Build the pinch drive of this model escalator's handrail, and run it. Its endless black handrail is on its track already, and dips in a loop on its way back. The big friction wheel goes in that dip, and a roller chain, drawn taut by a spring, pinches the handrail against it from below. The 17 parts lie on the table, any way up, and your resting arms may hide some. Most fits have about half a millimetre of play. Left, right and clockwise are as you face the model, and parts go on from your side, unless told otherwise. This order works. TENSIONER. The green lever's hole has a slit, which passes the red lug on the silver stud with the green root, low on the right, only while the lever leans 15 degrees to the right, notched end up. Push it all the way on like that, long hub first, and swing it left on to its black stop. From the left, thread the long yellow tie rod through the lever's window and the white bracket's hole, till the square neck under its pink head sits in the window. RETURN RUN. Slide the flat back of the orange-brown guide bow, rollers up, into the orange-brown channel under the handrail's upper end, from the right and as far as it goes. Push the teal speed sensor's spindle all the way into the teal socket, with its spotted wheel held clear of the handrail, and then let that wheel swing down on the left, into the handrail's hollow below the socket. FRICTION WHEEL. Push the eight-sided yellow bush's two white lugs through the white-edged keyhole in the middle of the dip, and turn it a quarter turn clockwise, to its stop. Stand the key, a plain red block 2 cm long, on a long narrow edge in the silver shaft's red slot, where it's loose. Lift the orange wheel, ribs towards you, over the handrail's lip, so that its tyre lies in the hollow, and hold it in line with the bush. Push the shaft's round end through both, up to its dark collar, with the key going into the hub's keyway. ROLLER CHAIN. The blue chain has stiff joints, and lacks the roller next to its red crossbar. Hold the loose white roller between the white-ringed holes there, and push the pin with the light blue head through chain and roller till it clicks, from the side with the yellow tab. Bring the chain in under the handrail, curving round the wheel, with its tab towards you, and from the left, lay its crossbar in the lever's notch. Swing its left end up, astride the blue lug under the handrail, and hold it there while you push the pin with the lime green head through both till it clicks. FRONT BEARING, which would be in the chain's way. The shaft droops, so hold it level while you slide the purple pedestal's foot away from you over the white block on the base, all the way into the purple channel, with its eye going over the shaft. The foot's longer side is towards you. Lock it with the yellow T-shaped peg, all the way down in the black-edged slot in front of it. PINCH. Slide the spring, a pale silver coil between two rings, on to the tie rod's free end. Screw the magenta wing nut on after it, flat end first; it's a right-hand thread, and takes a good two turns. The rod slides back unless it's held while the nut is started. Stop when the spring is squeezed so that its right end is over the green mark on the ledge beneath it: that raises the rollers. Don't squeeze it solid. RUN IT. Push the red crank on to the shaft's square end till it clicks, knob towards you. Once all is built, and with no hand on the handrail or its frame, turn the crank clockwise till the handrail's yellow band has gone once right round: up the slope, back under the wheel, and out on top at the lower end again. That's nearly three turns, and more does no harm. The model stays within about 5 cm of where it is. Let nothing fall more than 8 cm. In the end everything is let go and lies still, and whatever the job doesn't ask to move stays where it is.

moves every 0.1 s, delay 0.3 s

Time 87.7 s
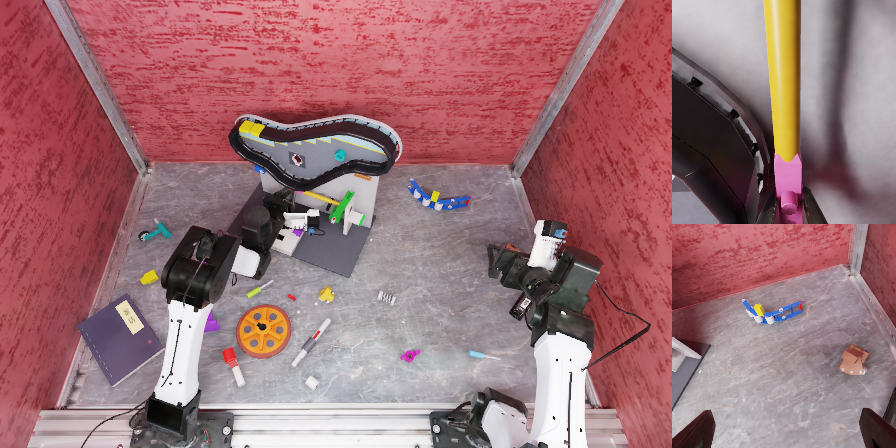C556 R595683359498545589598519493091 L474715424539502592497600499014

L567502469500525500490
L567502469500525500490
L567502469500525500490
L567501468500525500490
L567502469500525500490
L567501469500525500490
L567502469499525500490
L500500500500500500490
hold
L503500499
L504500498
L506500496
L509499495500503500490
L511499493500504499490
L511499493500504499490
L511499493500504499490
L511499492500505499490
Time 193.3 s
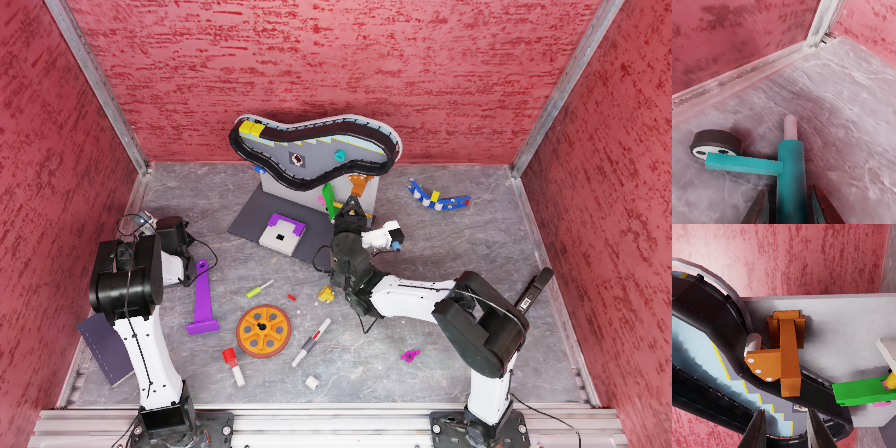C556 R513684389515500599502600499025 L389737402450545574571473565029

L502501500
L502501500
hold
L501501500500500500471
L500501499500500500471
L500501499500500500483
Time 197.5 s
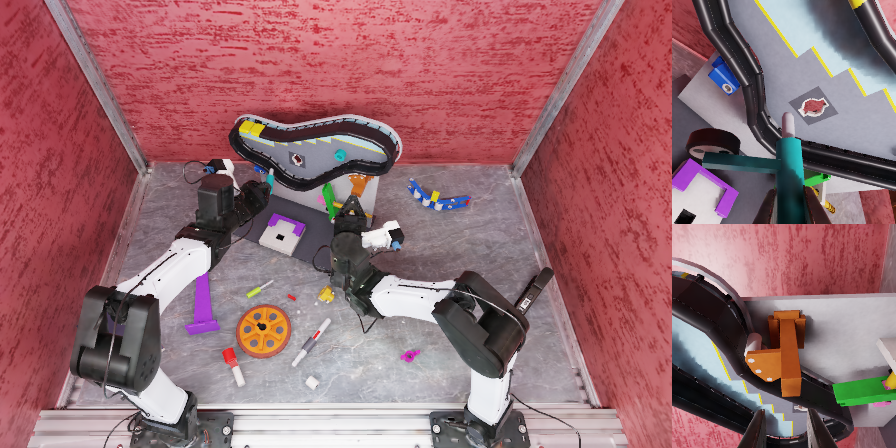C556 R513684389515500599502600499025 L465686401542534585565424499017

L546462475502517487490
L539464478502515489490
L536466480502514490490
L532465483503512490490
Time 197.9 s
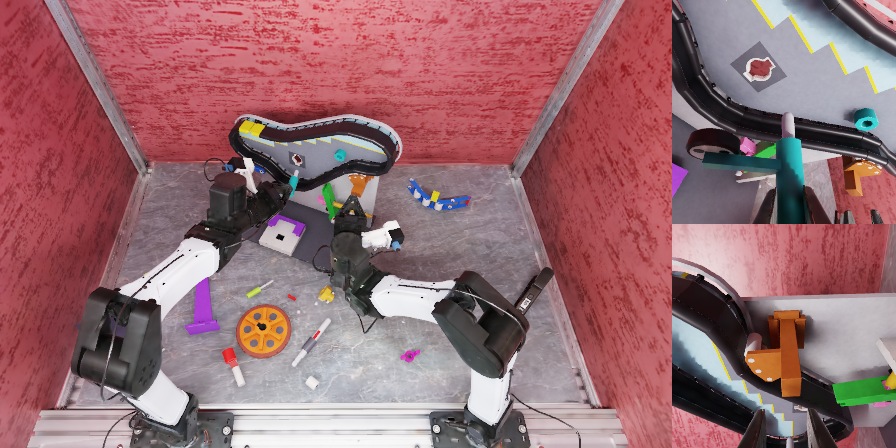C556 R513684389515500599502600499025 L478681396557530577556418490017

L527468487503510491490
L523472493503508493490
L520474500503506494490
L519477503503505495490
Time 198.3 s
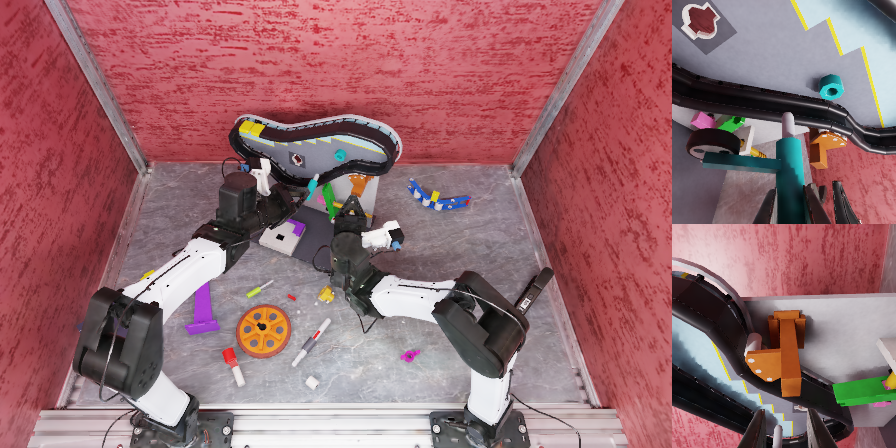C556 R513684389515500599502600499025 L487678391568527569548414486017

L517481502503505496490
L514484502502504496490
L512482504503503497490
L511481505503502497490
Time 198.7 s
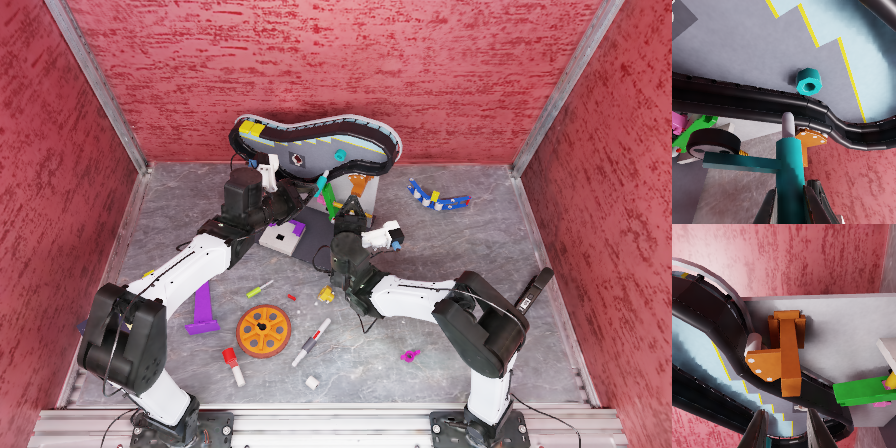C556 R513684389515500599502600499025 L491675392572524566545412483017

L511481505503502497490
L510483504503502497490
L509485501502502497490
L508485499502502498490
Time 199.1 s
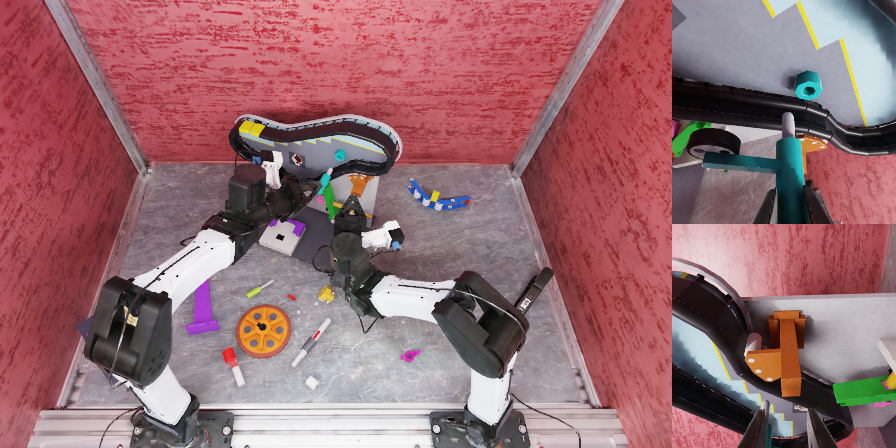C556 R513684389515500599502600499025 L493675394572523565544412483017

L508483498503502497490
L508483498503502497490
L508484497503502498490
L508484497503502498490
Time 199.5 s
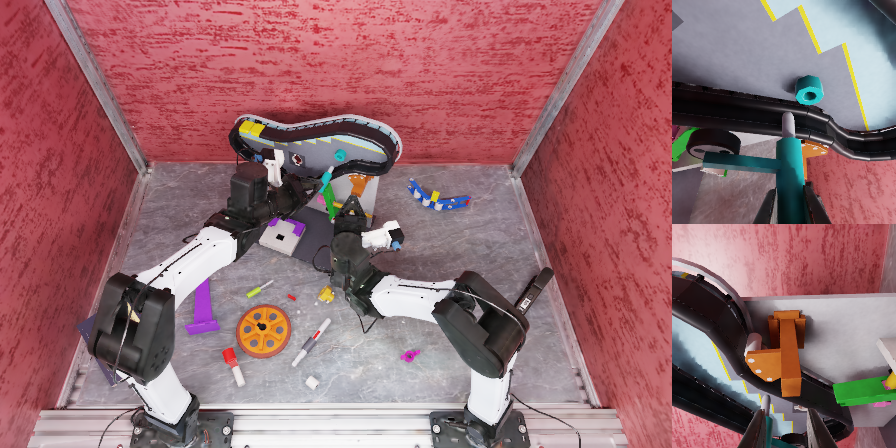C556 R513684389515500599502600499025 L494675395572523565544412483017

L507486498502502498490
L503490499
L500495499
L500498499
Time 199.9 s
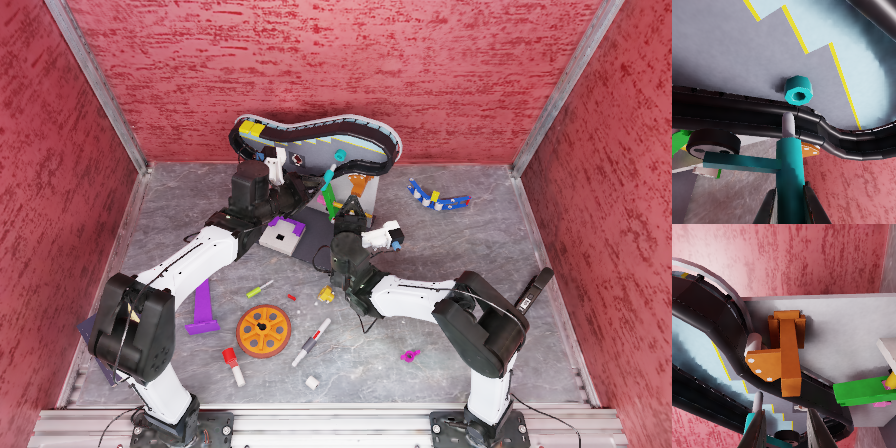C556 R513684389515500599502600499025 L495674395573522564543412482017

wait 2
L498499502
L496500505
L496500505501500501490
L497503506
L499506506
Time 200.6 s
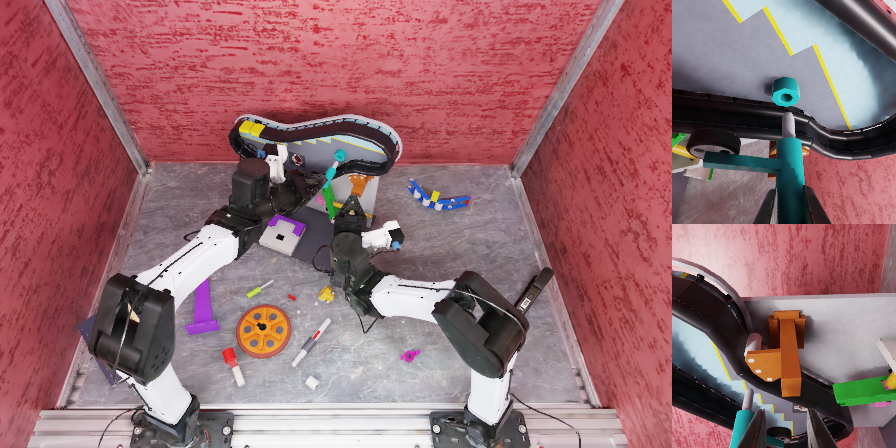C556 R513684389515500599502600499025 L496672395574520564541411480017

L499507507
L499507508
L499506507
L498506506
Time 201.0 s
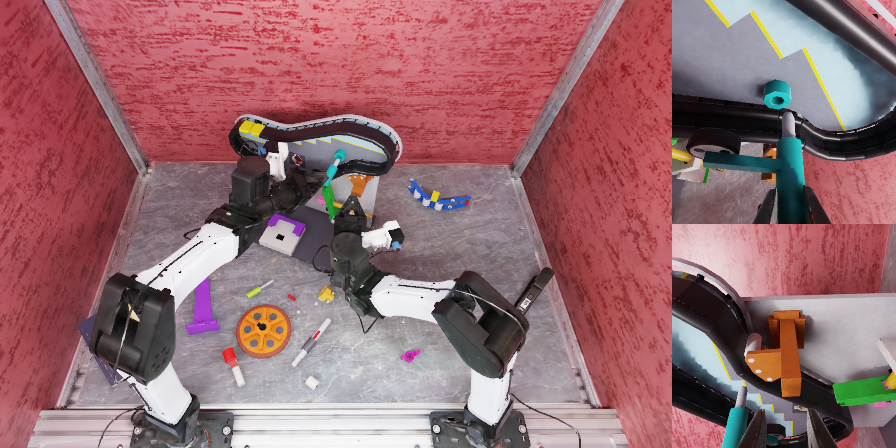C556 R513684389515500599502600499025 L496670395575519563541411479017

L498506505
L498507505
L498507506
L498507505
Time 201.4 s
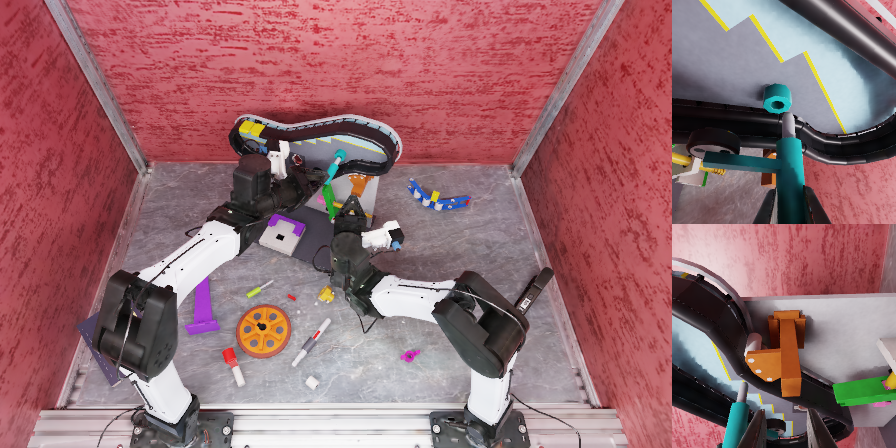C556 R513684389515500599502600499025 L497670396575519563540411479017

L498504504
L498502503
L498501503
L498502503
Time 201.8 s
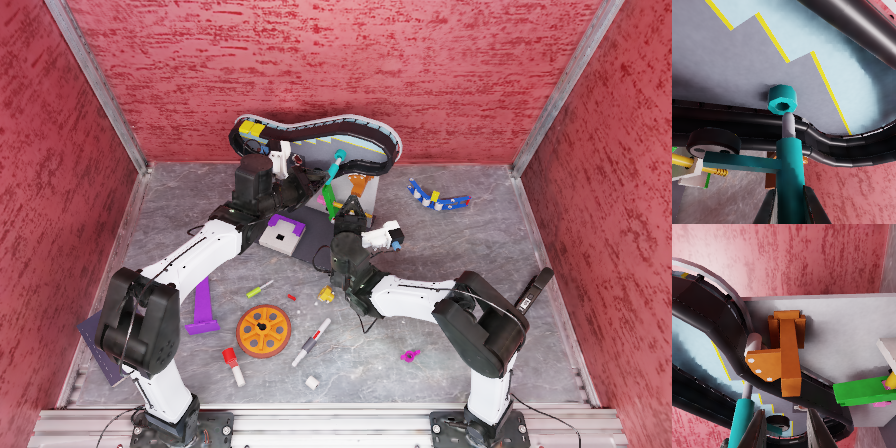C556 R513684389515500599502600499025 L497671397575520563541411479017

L498503503
L498503503
L498502503
L499501502
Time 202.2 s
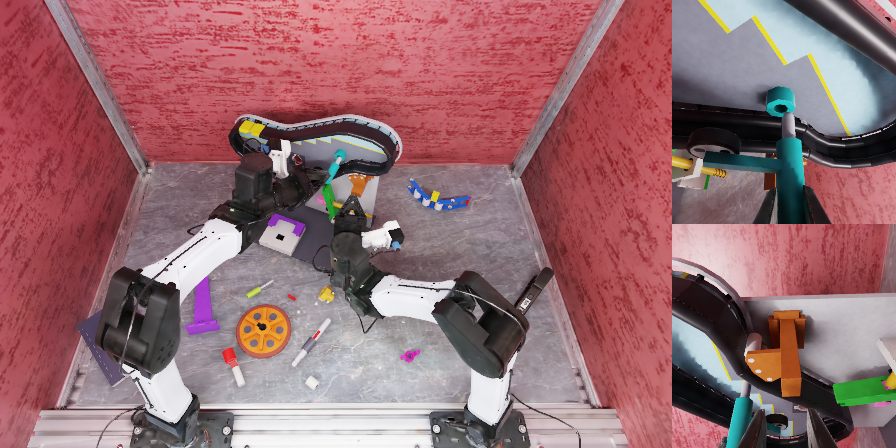C556 R513684389515500599502600499025 L497671397575520563541412478017

L500500502
hold
hold
L501500501
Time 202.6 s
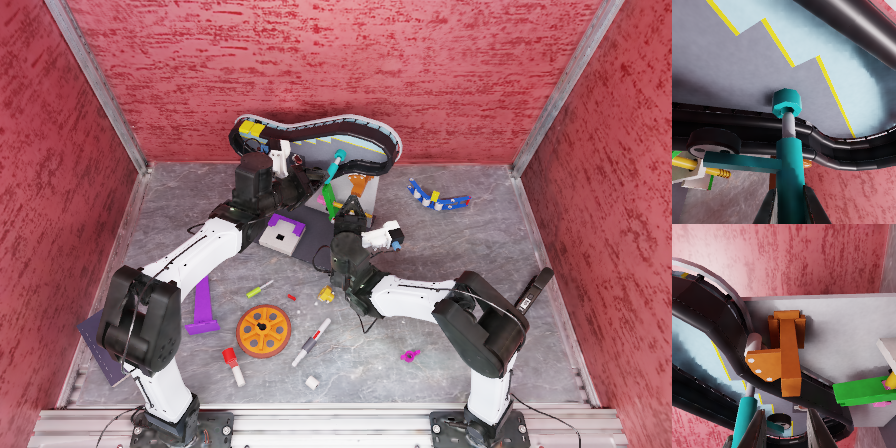C556 R513684389515500599502600499025 L497672398575521563542412479017

L501500502
hold
hold
L501500501
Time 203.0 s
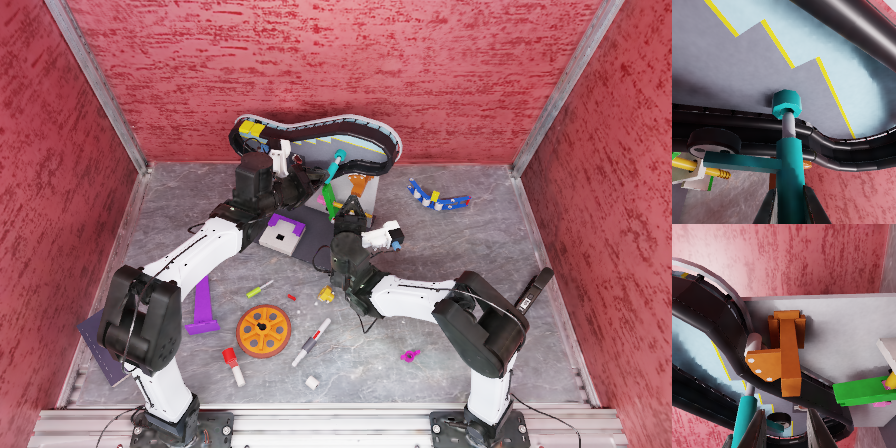C556 R513684389515500599502600499025 L497672398575520563542412479017

hold
hold
L501500501
hold
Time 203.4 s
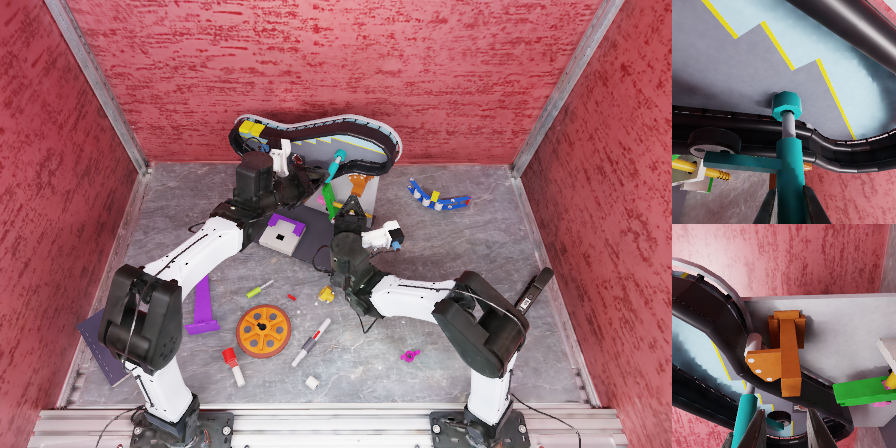C556 R513684389515500599502600499025 L497672399575520563542412479017

hold
L501500501
L501500502
L501500503
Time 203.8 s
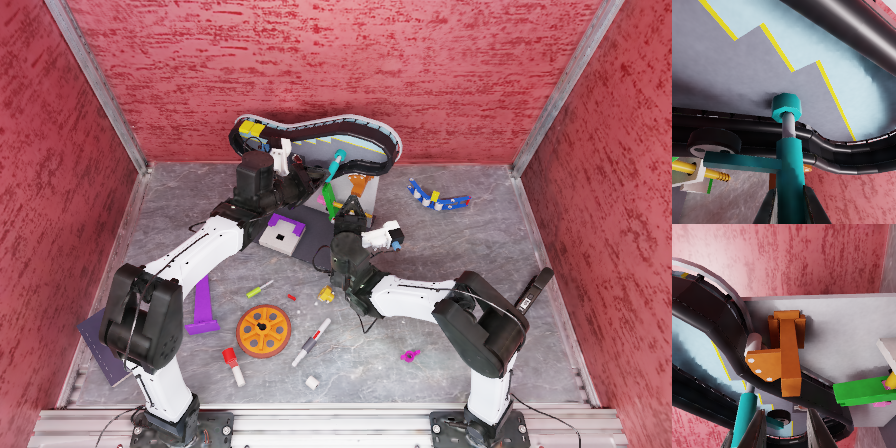C556 R513684389515500599502600499025 L497672399575520563542412479017

L500499503
L500499504
L500499505
L500499506501499500490
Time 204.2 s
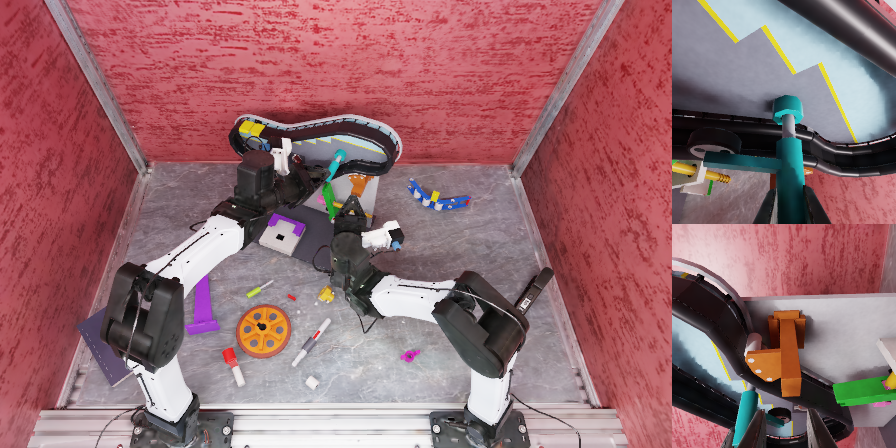C556 R513684389515500599502600499025 L498672400575521563542412479017

L500499506
L501499507
L502498508
L503499508
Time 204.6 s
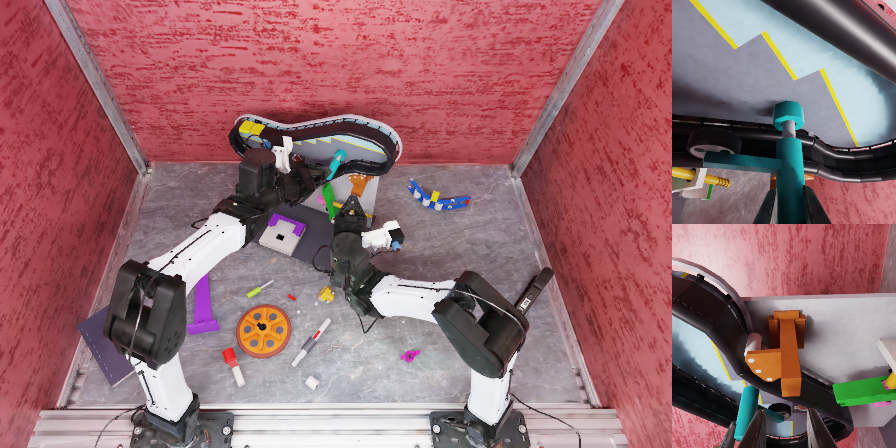C556 R513684389515500599502600499025 L498672401574521563542412479017

L503499507
L502499506
L501499505
L501499504
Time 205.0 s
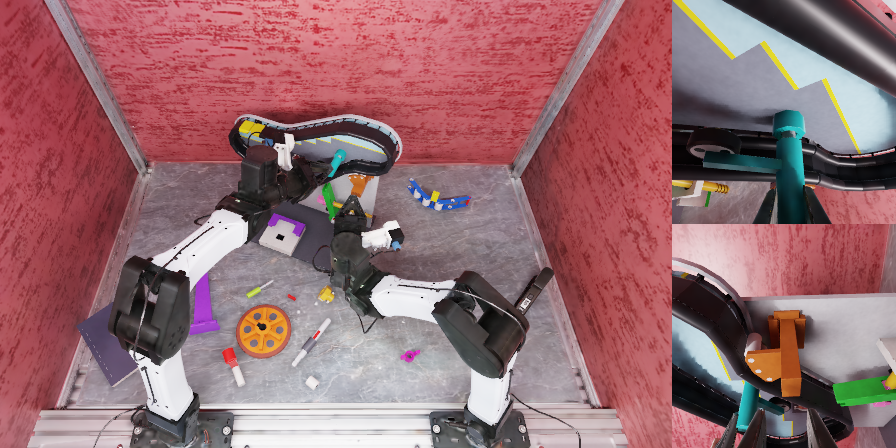C556 R513684389515500599502600499025 L499672403575521563542412479017

L501499503
L501499504
L501499504
L500499503
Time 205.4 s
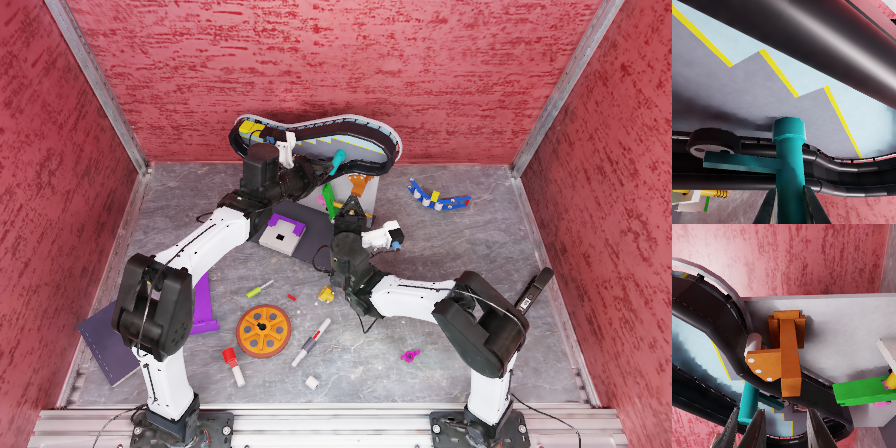C556 R513684389515500599502600499025 L499672405575521563542412479017

L500499503
L500499503
L501499503
L500499503
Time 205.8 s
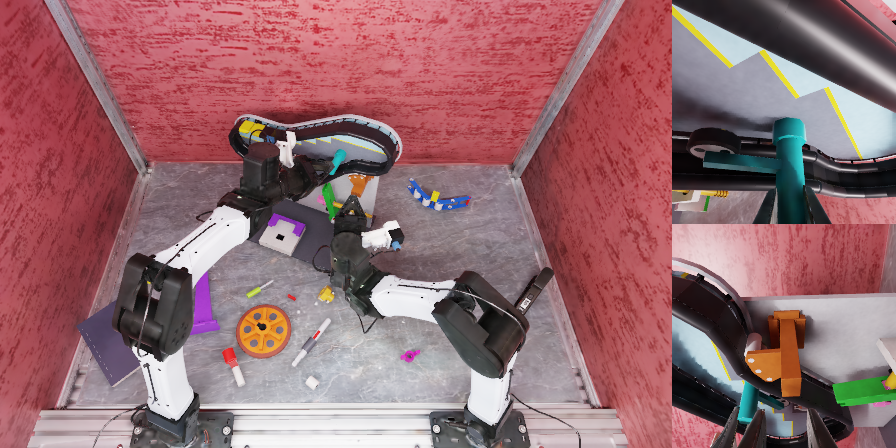C556 R513684389515500599502600499025 L499672405575521563542412480017

L500499504
L500499504
L501500501501500500490
L503500499
L503500498
L500500500499500496490
L497501502498499492490
L498501501496499488490
L500501500495500484490
L501501500494501482490
L500501500493501481490
L501501499494501482490
L501500499494501483490
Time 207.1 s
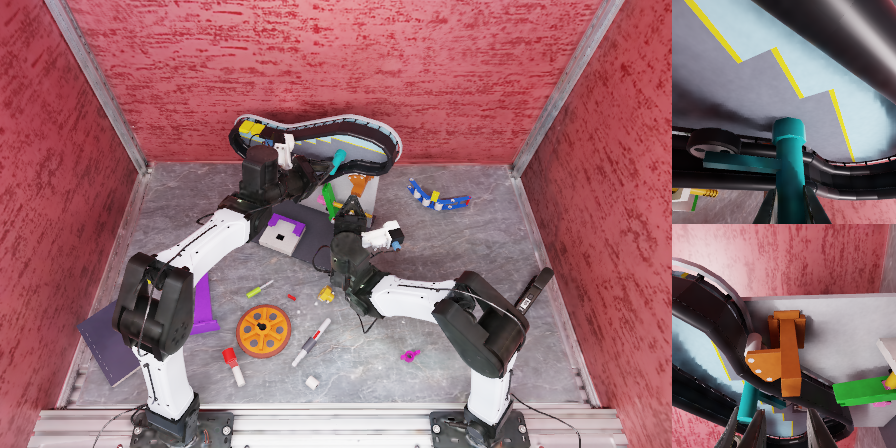C556 R513684389515500599502600499025 L499672405576517563534407484017

L501500499496500487490
L501500500498500492490
L500500500499500495514
L500500500500500496511
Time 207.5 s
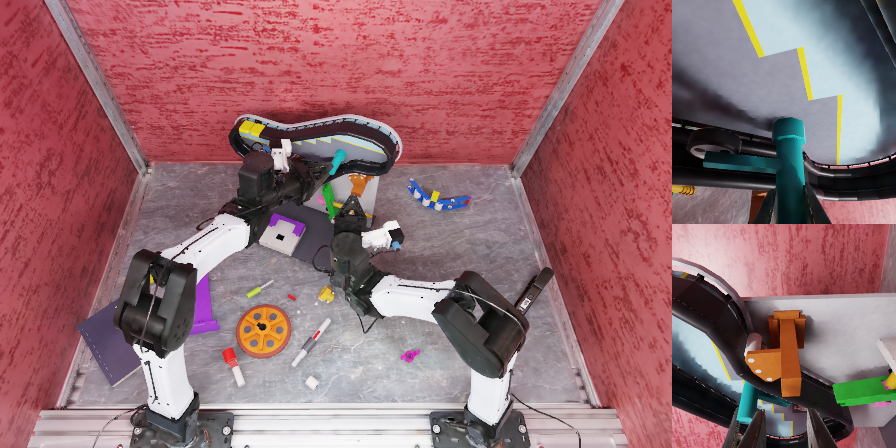C556 R513684389515500599502600499025 L499672405578509562519402490017

L500500500500500497509
L500502499
L500504499
L500504498
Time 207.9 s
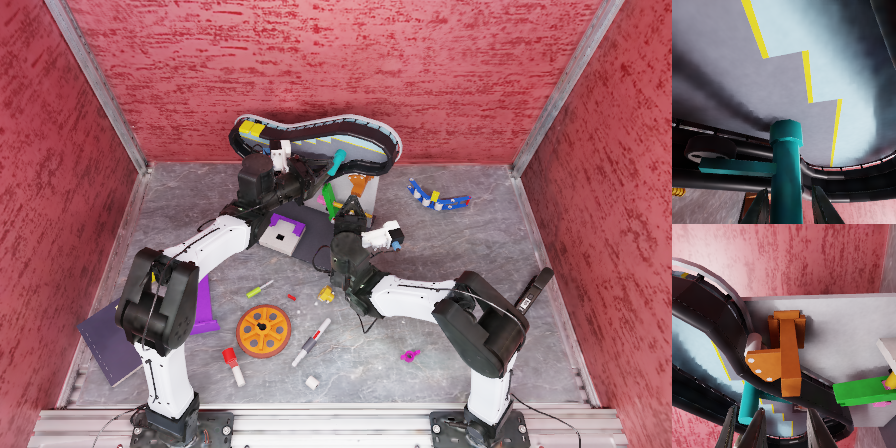C556 R513684389515500599502600499025 L499671405578506562515402491028

L500504498
L499504499
L500504499
L500503499
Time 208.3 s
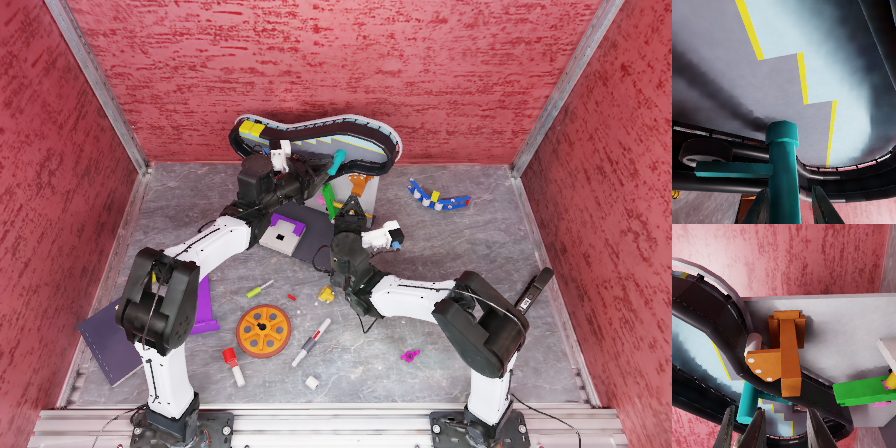C556 R513684389515500599502600499025 L499671405578504562513401490028

L500503499
L500503499
L500502499
L500502499
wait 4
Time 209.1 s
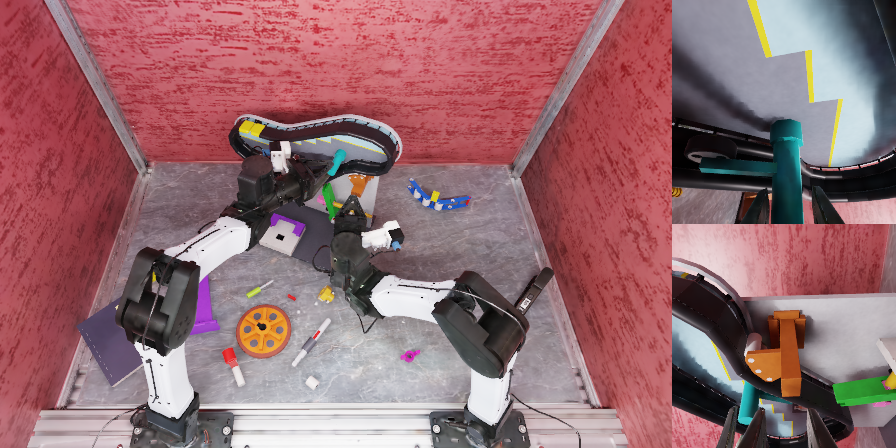C556 R513684389515500599502600499025 L499672405578505562513401491028

hold
hold
R505501501499499492475 L491497494
R510502501498497485475 L482497487
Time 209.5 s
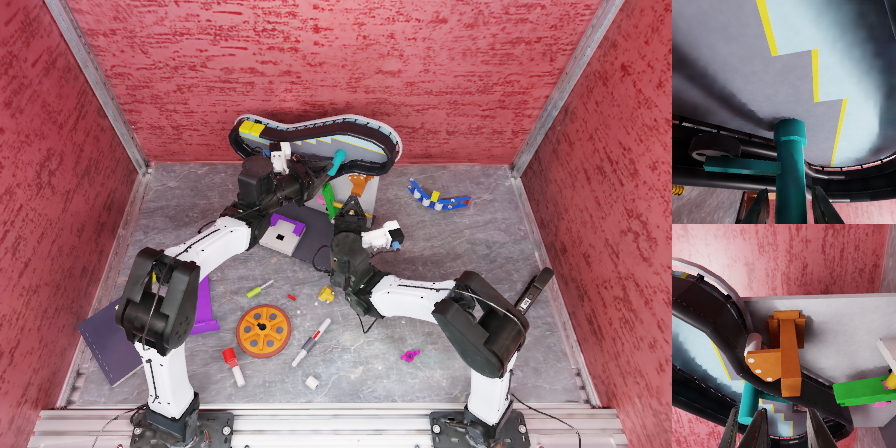C556 R513684389515500599502600499025 L499673405578505562513401492028

R513503500498496478492 L478493484
R515502499498495475500 L477492483
R515494498500494475500 L482490486
R513489497501493475500 L486487487503501500500
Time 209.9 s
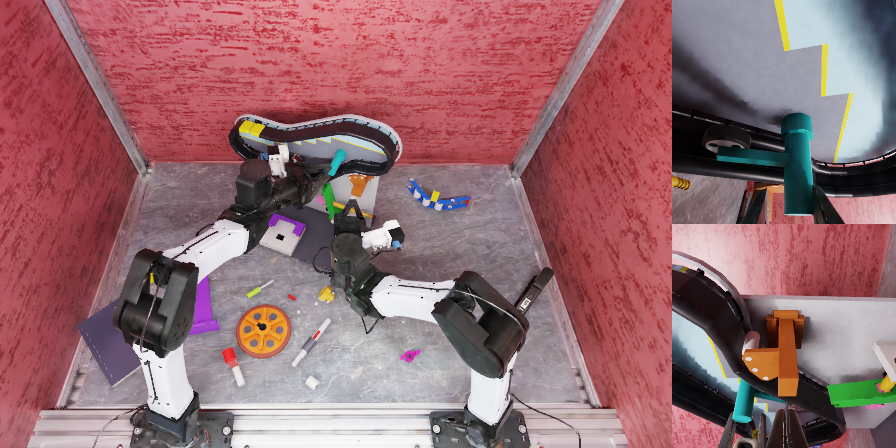C556 R514686389514501599510599497000 L497674403578506562514401493028

R512488496502493475500 L491484490504501499500
R512490496502493474500 L495483493505501499500
R511492496502493474500 L497485496505501499500
R511491497503493474500 L498485497505501499500
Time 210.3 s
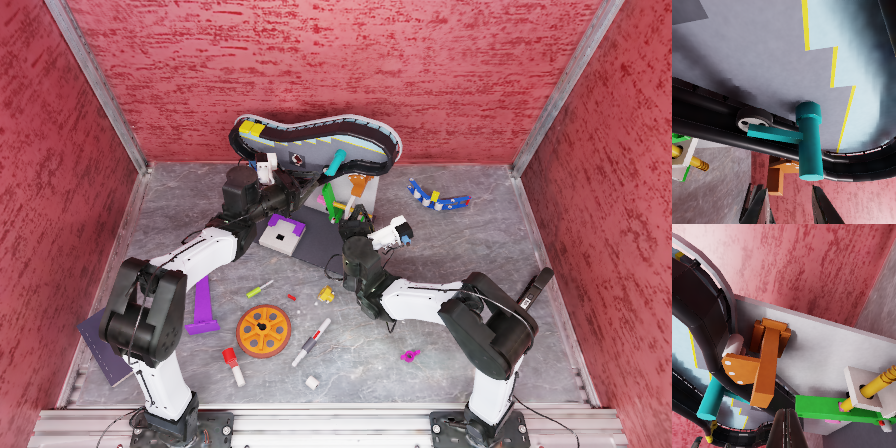C556 R518688388510502600536593495000 L491676400578508562514401495028

R510490498503493474500 L498485497505500499500
R510490498504493474500 L497485497505500499500
R510490498504492474500 L497485498505500499500
R509490498505492475500 L498487499504500499500
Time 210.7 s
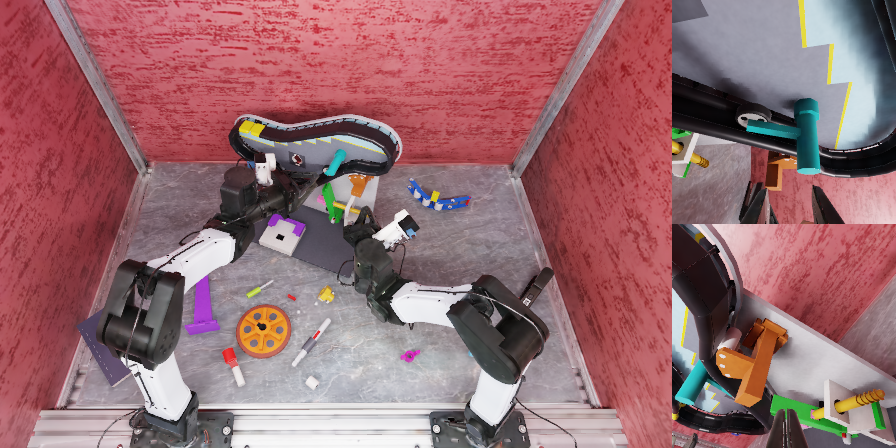C556 R521689388504502600560580496000 L491675399578508562514401495028

R509489499505492475500 L499492500
R508488499506492475500 L500497500
R507488498506492475500
R507488498507492475500
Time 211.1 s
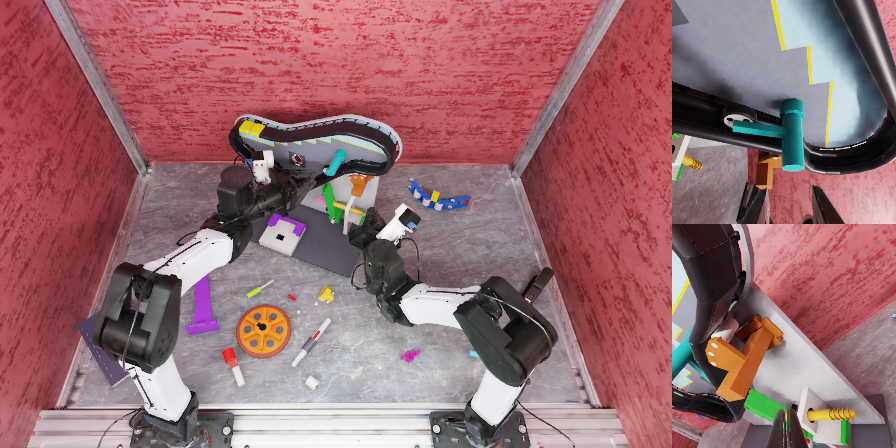C556 R524690388498501600579561501000 L490672398578505562513401492028

R507488498507492475500
R507488499508493475500
R507488499508493475500
R507488499509492475500
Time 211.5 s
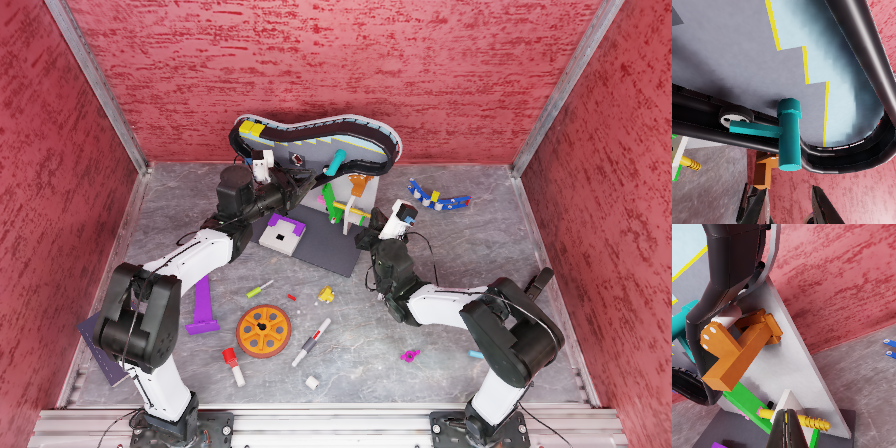C556 R526690389492501600592538507000 L490672398578505562513401491028

R507487498509492475500
R507486498510492475500
R505485498510492475500
R505485498511492475500
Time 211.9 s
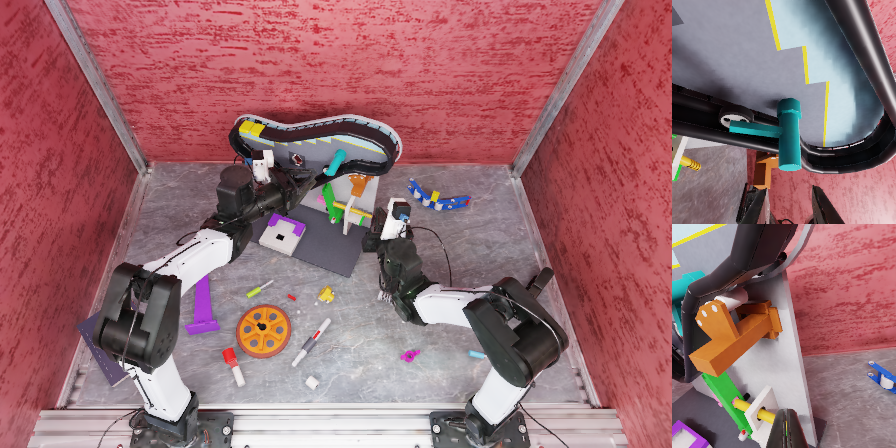C556 R528692390486501599598512514000 L490672398578505562513401491028

R505486498511492475500
R505486498511492476500
R504485498512492476500
R504484498512492476500
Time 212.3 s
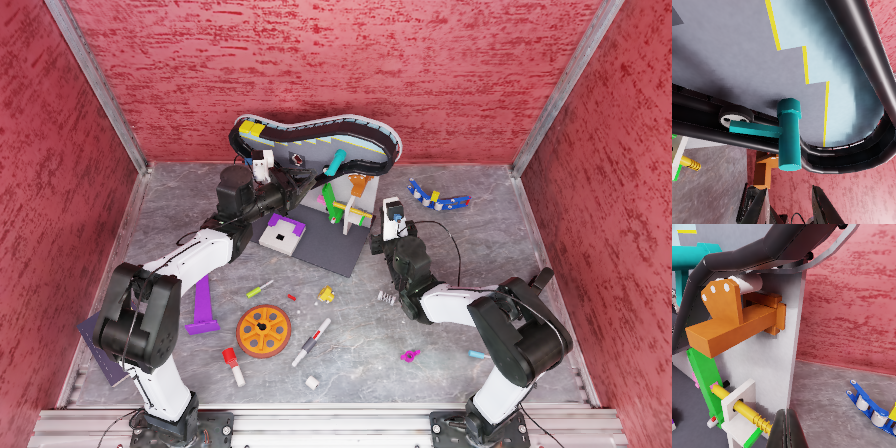C556 R530692391479501598597485521000 L490672398578505562513401491028

R504484498513492476500
R503484498513492476500
R503484498513492476500
R502484498513492476500
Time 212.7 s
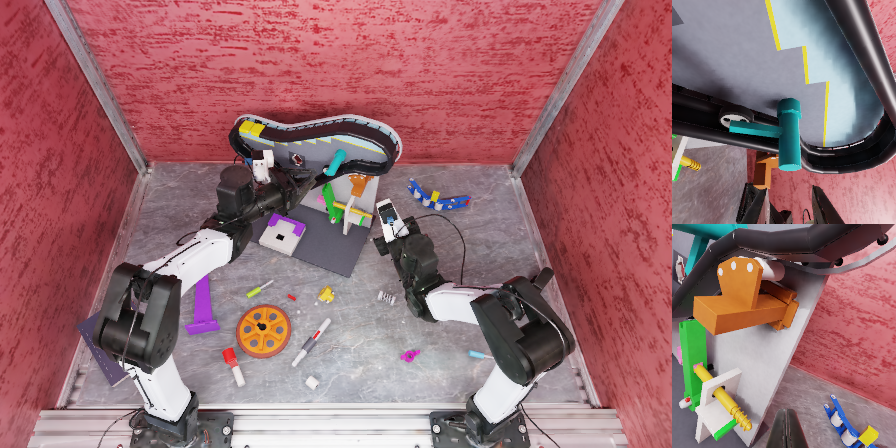C556 R531693391474502597589463525000 L490672398578505562513401491028

R501483499514492476500
R500482500514492476500
R499481502515492476500
R498480504515492476500
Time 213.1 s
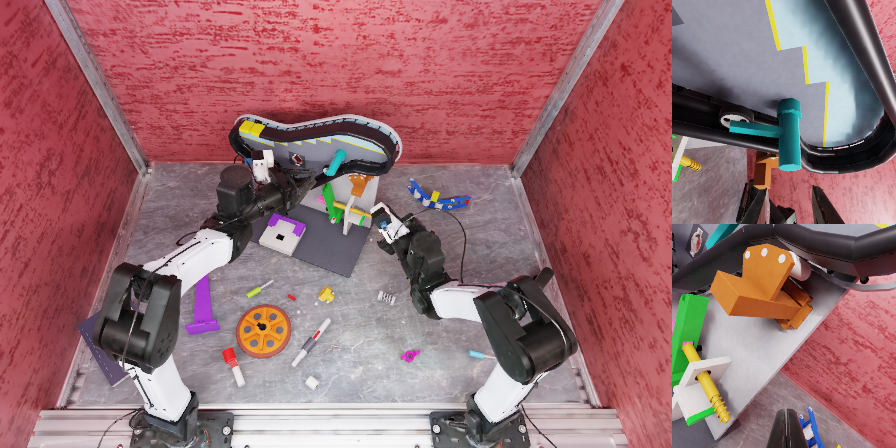C556 R532693392468502595575440527000 L490672398578505562513401491028

R497478507515492477500
R496479508515492477500
R495482510514492476500
R494487510513493475500
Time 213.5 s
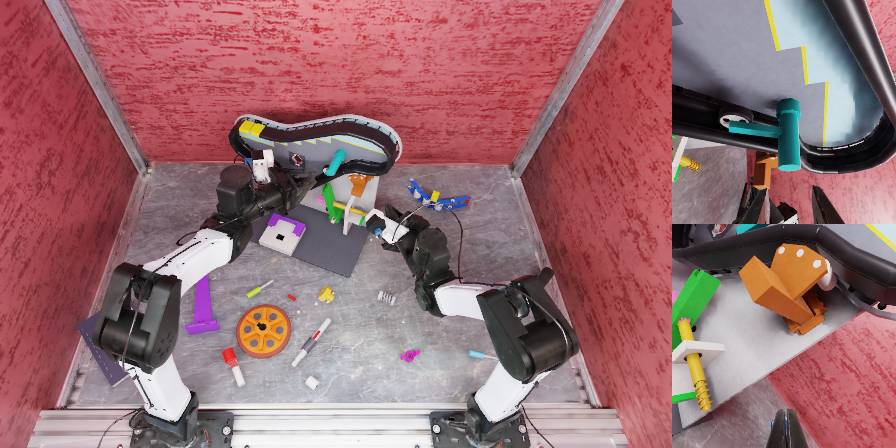C556 R532692393461502592553419524000 L490672398578505562513401491028

R494490511513493475500
R494492511513493476500
R496493510512493478500
R496492509511494480500
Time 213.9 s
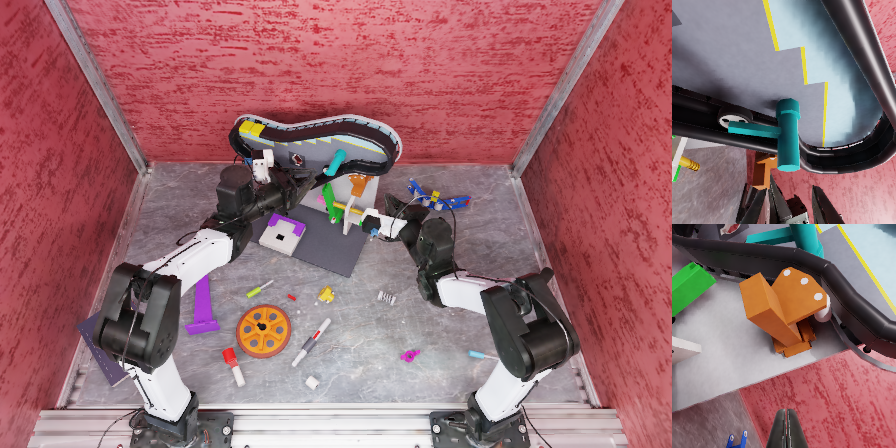C556 R531688397455500589531406515000 L490672398578505562513401491028

R496491508510495483500
R495492507509495486500
R493494506507496490500
R492496505505497493500
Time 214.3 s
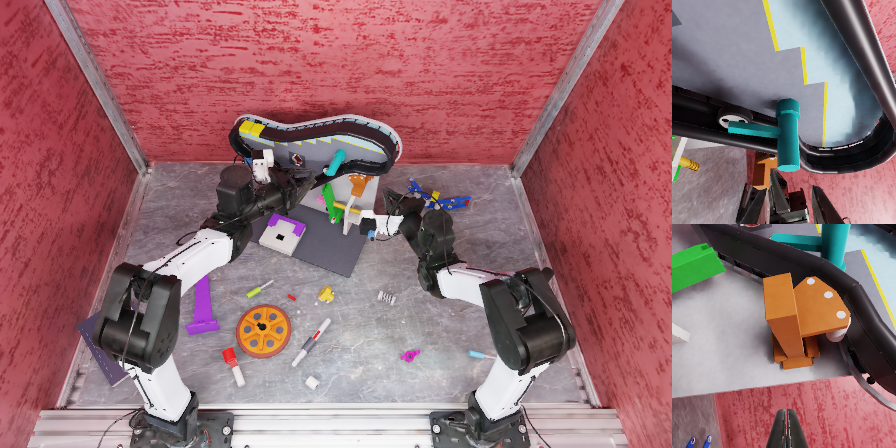C556 R530687400450501587509401506000 L490672398578505562513401491028

R491496504503497496500
R494495503503498498500
R492495503502498499500
R490496503
